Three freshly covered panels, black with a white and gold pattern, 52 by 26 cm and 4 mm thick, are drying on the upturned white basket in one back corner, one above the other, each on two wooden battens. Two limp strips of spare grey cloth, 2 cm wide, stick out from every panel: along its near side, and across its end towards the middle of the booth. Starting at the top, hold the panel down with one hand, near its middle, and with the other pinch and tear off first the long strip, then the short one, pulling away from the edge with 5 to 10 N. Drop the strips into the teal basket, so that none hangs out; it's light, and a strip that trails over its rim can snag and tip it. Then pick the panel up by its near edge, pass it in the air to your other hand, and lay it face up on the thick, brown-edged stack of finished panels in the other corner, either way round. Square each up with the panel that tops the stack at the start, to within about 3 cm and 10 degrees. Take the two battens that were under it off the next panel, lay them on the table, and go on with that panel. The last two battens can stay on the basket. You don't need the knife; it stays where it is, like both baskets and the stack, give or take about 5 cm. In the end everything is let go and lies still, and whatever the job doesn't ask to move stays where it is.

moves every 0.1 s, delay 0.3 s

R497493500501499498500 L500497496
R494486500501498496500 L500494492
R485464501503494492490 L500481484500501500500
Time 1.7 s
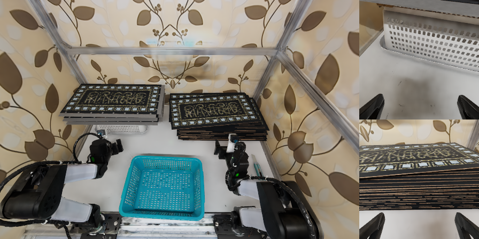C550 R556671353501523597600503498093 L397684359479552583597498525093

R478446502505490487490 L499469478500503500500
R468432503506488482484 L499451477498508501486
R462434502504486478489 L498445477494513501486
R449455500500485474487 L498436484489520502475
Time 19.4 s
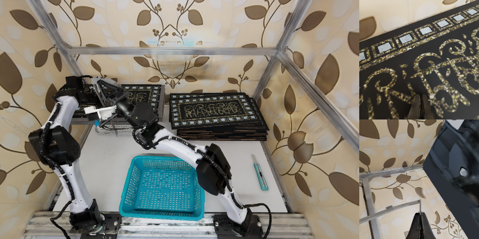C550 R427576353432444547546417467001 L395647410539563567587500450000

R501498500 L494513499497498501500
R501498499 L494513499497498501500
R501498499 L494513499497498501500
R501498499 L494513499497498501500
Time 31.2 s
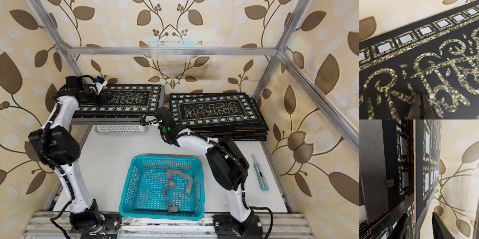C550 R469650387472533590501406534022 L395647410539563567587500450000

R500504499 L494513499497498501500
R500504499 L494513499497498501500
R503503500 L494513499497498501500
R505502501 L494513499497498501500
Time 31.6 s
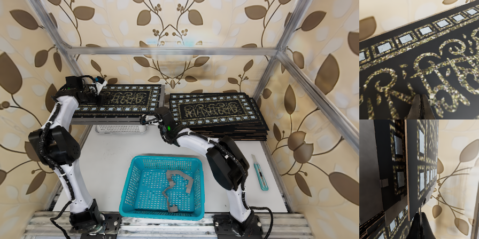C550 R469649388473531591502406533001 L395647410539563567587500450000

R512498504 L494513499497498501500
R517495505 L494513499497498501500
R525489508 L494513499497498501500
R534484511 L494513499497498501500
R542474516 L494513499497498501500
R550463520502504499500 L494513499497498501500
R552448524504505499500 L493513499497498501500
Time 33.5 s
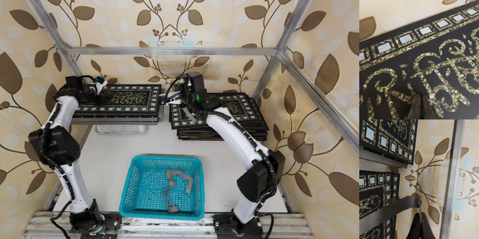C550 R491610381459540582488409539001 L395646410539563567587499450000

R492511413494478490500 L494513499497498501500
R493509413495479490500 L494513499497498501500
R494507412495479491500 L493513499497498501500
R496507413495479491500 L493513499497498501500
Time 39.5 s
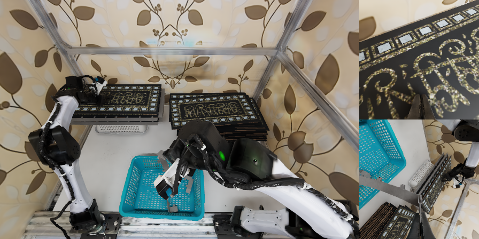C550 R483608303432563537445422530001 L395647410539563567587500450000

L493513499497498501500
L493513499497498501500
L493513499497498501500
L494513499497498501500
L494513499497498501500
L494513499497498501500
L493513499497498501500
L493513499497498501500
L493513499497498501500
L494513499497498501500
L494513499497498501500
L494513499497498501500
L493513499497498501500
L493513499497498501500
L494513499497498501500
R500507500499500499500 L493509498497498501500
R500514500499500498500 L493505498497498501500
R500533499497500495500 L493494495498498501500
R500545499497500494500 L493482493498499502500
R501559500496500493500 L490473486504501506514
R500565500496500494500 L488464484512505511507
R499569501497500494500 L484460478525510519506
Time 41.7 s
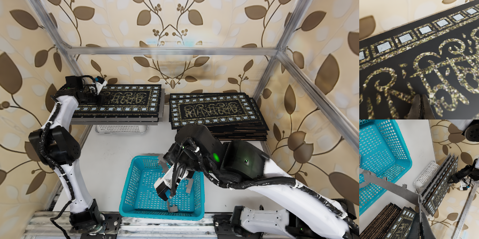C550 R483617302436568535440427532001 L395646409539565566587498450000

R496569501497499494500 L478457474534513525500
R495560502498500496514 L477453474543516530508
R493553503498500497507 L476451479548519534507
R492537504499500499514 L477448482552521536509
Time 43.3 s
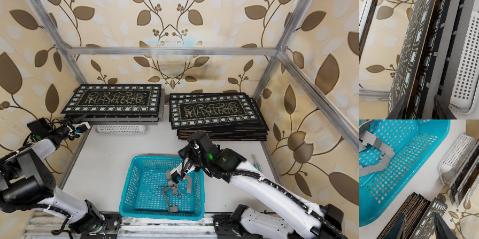C550 R499650325450572548444431545038 L376649373546525585522590462033

R535450569527523521509 L500459507524506515500
R531451564526521520511 L501454505523505514500
R529455560524520519507 L501454504522505514500
R522462544520516515506 L502454503521505513500
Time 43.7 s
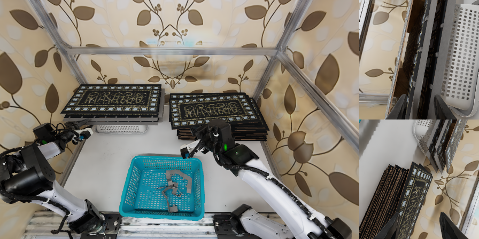C550 R512637346455550574467414538054 L375657374549521585517593467033

R517467532516513512500 L502455502520505512500
R511475518511508509500 L502455502519505512500
R508482510508506506500 L502456502519505512500
R506487506505505504500 L501458503518504512500
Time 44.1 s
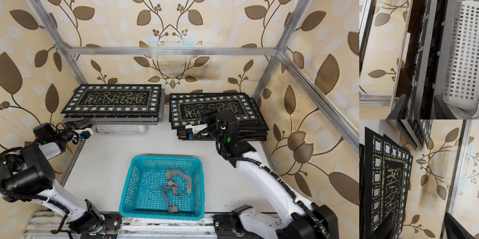C550 R519629362464529589486404526064 L375656375549520585515594469033

R505490504504504503500 L500460503517502511500
R504493503503503503500 L499464503515501510500
R504494503502503503500 L498473503512500508500
R503496502502503502500 L497484503508500505500
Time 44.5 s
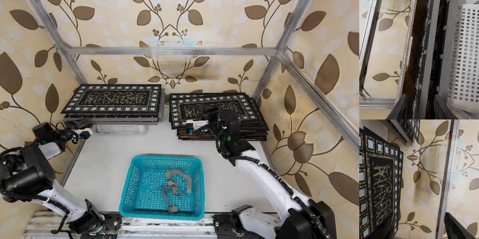C550 R521625365466522591491402520064 L376653375551517584512596474033

R503498502 L497493502504499503500
R502499501 L498499501
L498501501
L499502501
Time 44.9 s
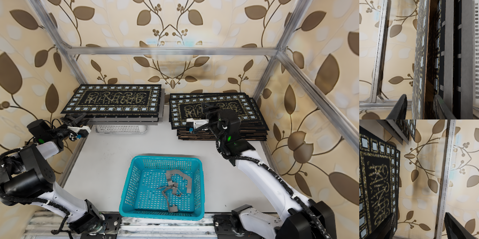C550 R521623366467519592493402518064 L376645375552511585504599485033

R500502500 L499502501
L499503501
L499503501
L499503501
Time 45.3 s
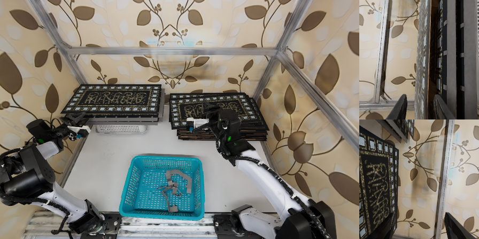C550 R522623366468519593494402518064 L376644375551510585503599486033

L499503500
L499503500
L500502500
L500502500
L501504506499497500500
L502505512498494501500
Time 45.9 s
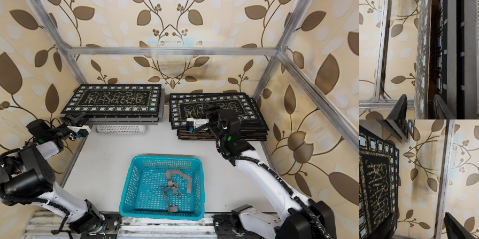C550 R522623366468519593494402518064 L375645376551510586503599486033

L503508519497490503500
L505509525497487504500
L504510527496484505500
L501510527496482505500
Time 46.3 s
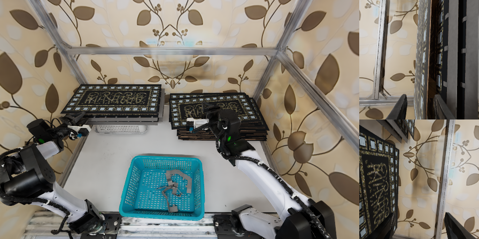C550 R522623366468519593494402518064 L375645377547512588503599485033

L498509522497482505500
L496508519497484505500
L495505512504489503483
L496504507510493502483
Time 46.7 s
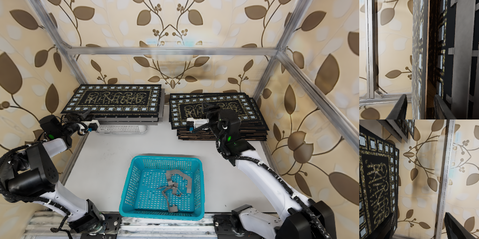C550 R522623366468519593494402518064 L378648385535517592501598482033

L497503503516496502474
L499503502518499501483
L501500502514500501495
L502505501507500500500
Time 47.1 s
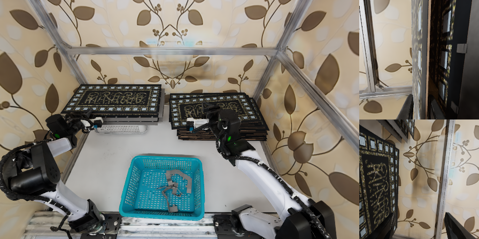C550 R522623366468519593494402518064 L377648388524514596499599486012

L503497500504500500500
L503494499
L503484498
L503472497
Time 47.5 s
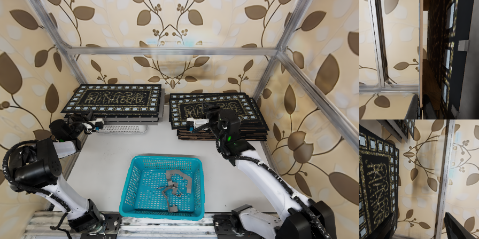C550 R522623366468519593494402518064 L376648388523502597499600498004

L512461495
L521453495
L542454495505500502497
L560456495507500503497
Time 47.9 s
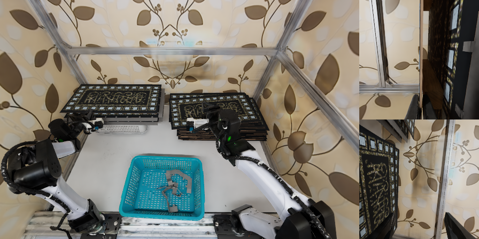C550 R522623366468519593494402518064 L376647388523504597500600496004

L575461493509499504497
L580466491509498503497
L576468491510495503497
L571466492512493502497
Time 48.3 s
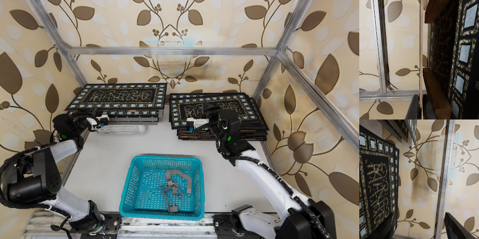C550 R522623366468519593494402518064 L390641386523509597501600490004

L568462493513491502497
L568461493513491501497
L568460493513491499497
L569459494513491498497
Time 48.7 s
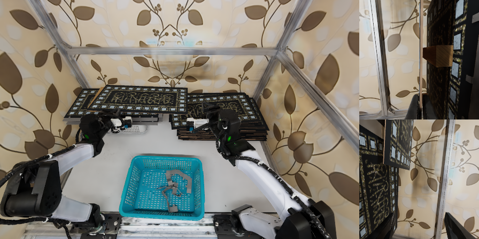C550 R522623366468519593494402518064 L420641384525513596497599487004

L564458497514491496497
L557456501515491495497
L537454503515490493497
L522450504516491492497
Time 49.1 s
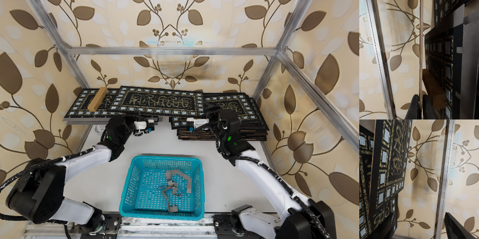C550 R522623366468519593494402518064 L447642379524516596491599486004

L506448506516492490497
L499449506516493489497
L499450505516496489497
L501452505515497489497
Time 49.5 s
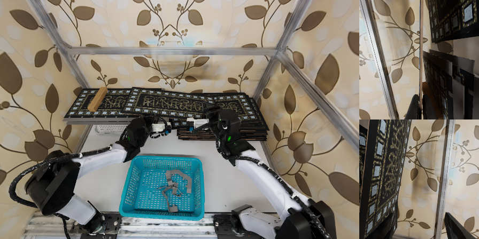C550 R522623366468519593494402518064 L462643378520517596486598485004

L502452505515499489497
L503452504516499489497
L503455504515500489497
L502461502514500490497
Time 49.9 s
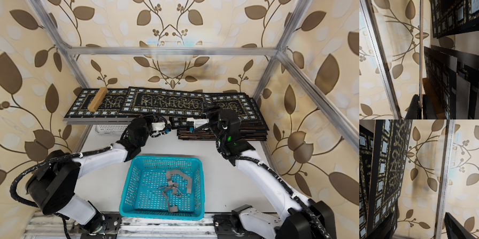C550 R522623366468519593494402518064 L461642378516516597486598486004

L502467501512500492497
L501474500510500493497
L501479500508500494497
L501484499506500495497
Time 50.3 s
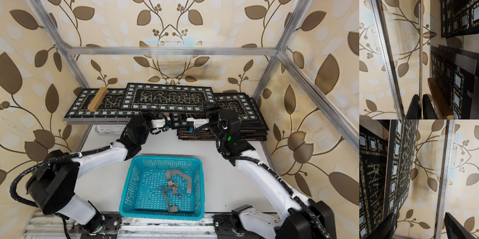C550 R522623366468519593494402518064 L461637380516510598490599491004

L501488499504501497497
L501493499503501498497
L501496499
L501498499
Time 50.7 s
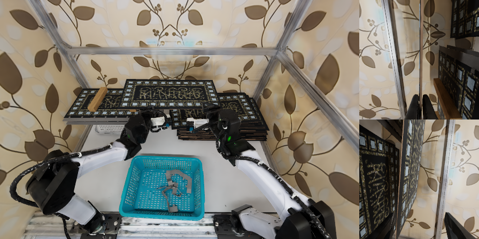C550 R522623366468519593494402518064 L461632380515504599494600497004

hold
L500502499
L500502500
L500502500
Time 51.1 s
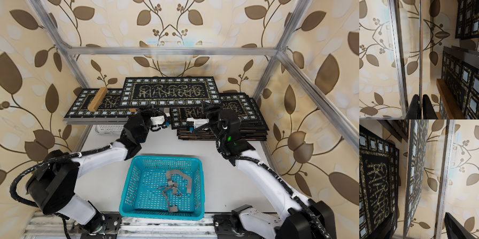C550 R522623366468519593494402518064 L461630380515501599496600500004

L500502500
L500502500
L500502499
L500502499
L500502500
R499502503501500501500 L500502500
R498505506503500502500 L500502500
R496511515507500504500 L500502500
R495513523512501507500 L500502500
R493509530515501509489 L500502500
R492501532518501510489 L500502500
R492487532518500510479 L500502500
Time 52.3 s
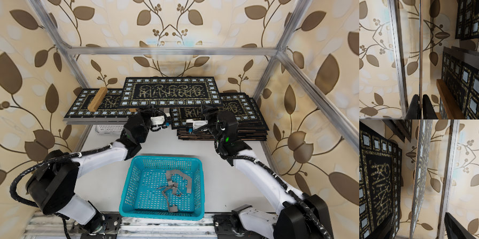C550 R521629368469519593494402518064 L462630380516501599496600500004

R492479530517500509485 L500502500
R493476523513500507486
R493474518510500506494 L500498499
R495474511508499505462 L500497499
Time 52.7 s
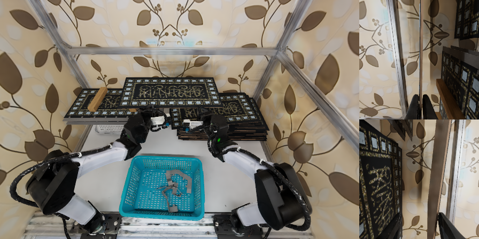C550 R519639378469512594498401511044 L462631380516502599495600499004

R496477507507499504465 L500497500
R497483505505499504486 L500496499501500497497
R497491503503499501500 L500496499
R497494503 L500496500
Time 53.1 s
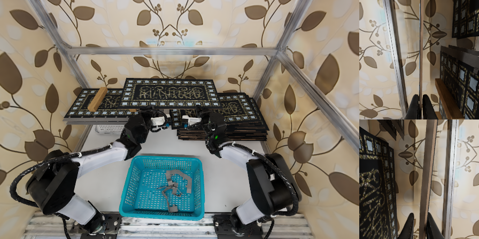C550 R518636383469504595502400505009 L461632380515503599494600498004

R497494503 L500497500
R497494503 L500497500501500500527
R498494502 L501497500501500500527
R499494501 L501500496500501501524
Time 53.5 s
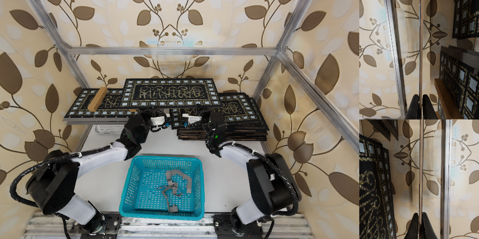C550 R518634384469502595504400503004 L461632380515503599496600498004

R500490500503500500497 L501506493498501503505
R506492500503500499497 L499508482497501503517
R513494501 L498511472496500504514
R531498502 L494512466493498500520
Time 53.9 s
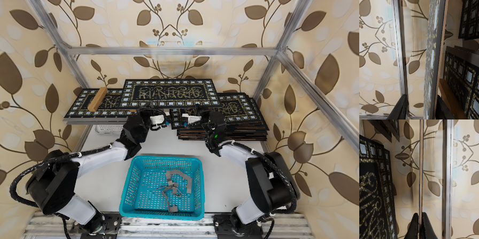C550 R517635384468502595504400504004 L461629380515498599499600502034

R551501504502503500497 L490513467491496497513
R573505505502505499497 L480511477485490488510
R586509503503505499497 L469513488480484481500
R584506500504502501497 L463523499471480476500
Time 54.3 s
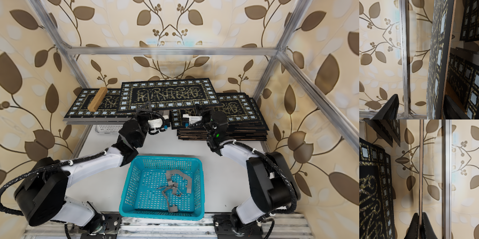C550 R518635384462502593504400504004 L461626372518496598503600504058

R570495498507496503497 L462538506464479474500
R559488497510491503497 L462550511459479473500
R554483497512488503497 L457556512457479473500
R551481499513488502497 L455566522455479472500
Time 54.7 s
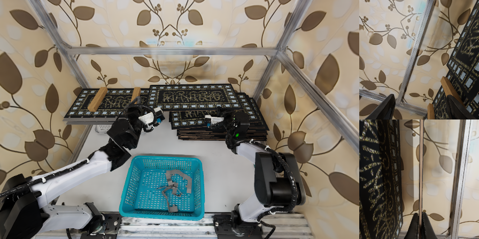C550 R551645388475510596499401510004 L455611366510493599536593503064

R551479501514489501497 L457575530454479472500
R541486500514490500497 L461591546453481471500
R529497499512490500497 L465604554451484470500
R511508498510491500497 L466607556452485469500
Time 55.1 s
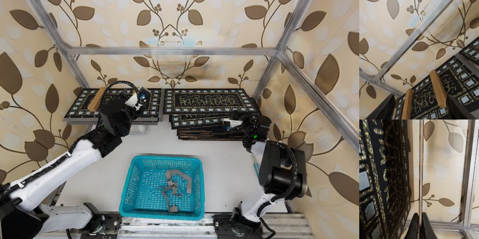C550 R574652388473511596502401512004 L444604372497511599573569494064

R499513498508492500497 L467603553453485467500
R492505498509493500497 L473597542457487469500
R493496497509495500497 L477596532459489473500
R495487496508496500497 L484596515463493482500
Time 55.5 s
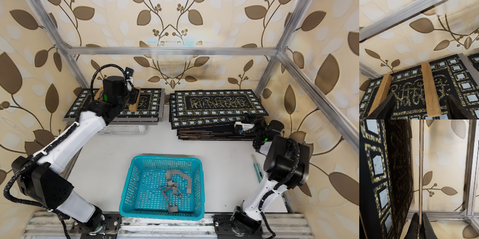C550 R588659389470507595502400508004 L433614395493537593594533494064

R495484496507497500497 L489594505466496490500
R495484496506497501497 L493587493470498497500
R495486496505498502497 L493575489474499502500
R496488496504498502497 L491565486476498504500
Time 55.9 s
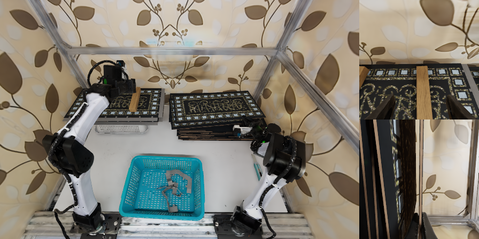C550 R587664389466505594500400505004 L428624413500552585600501499064

R496489497503499503497 L489560485477498506500
R497491497502499503497 L488560485477498507500
R498494497501500503497 L487561484477498507500
R499496498 L487562484477498507500
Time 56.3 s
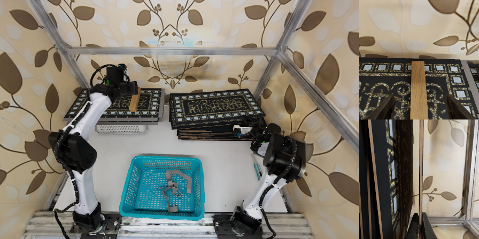C550 R586662389465502594498400502004 L429630415504556583600495498064

R500496499 L487562484477498507500
R500496500 L488558483478498507500
R501496500 L489547482481499506500
R501496500 L492531481485499505500
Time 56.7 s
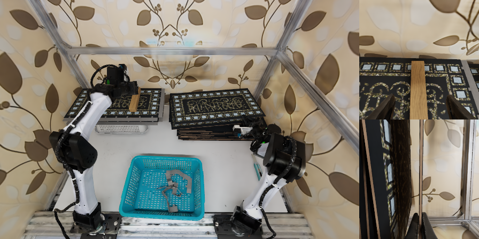C550 R585661388464500593501400501004 L429632415504558582600495499064

R501496500 L494521483489500504500
R501496500 L495516486491500504500
R500496500 L496511489493500503500
R501497500 L497505492496500502500
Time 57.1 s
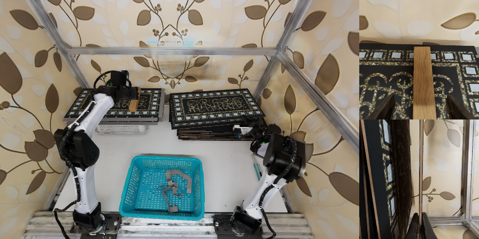C550 R585661388464500593502400501004 L427642414502567575600497500064

L499501496
L500498499
L500496500
L500496500
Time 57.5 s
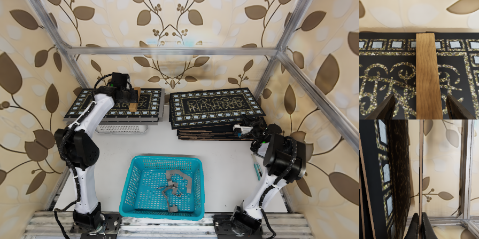C550 R585660388464500593501400500004 L426646411500572570600500500064

L501495501
L500495501
L501495501
L501496501
L501496501
L500496501
L500496501
L501496501
L500496501
L501496501
R499502499 L503496501
R497504499499500500497 L506495501501499499500
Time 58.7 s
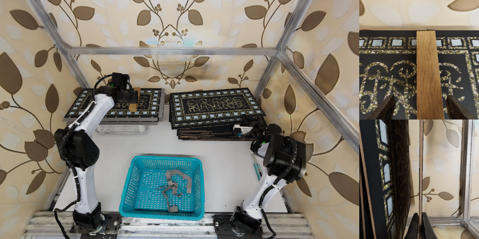C550 R585660388464500593501400501004 L426646410499572569600501500064

R494509498497500500497 L509500501
R492514496496501500497 L511504501501498499500
R489517496495501500497 L509514501
R487516496495500499497 L509523500
R487511497497499499497 L507528499
R489507498 L506523500
R491504498497499500514 L506512502503499499500
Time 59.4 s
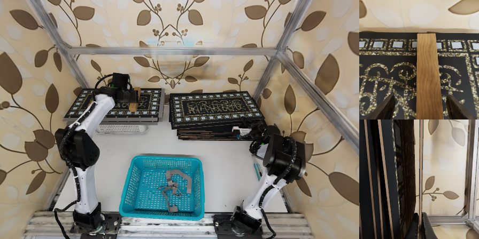C550 R585665387466504594502400505004 L426647411498572570600501501064

R492503498495499501505 L506504502504499499500
R493502498490500500513 L506505501502500499460
R493506498485500499508 L506505500500500499460
R493509499475505496517 L505505498499500500474
